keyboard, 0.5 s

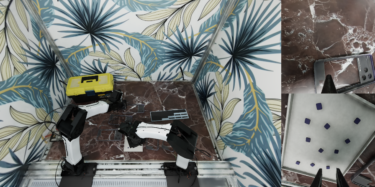R -26 845 253, 0 100 4, 92 -1 39, 23. L -127 829 544, 31 80 52, 94 -33 -6, 0. Camera 878, 0 78 62, 100 0 0

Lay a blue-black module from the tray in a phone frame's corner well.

R> x1 L> a1 f8 s1 k1
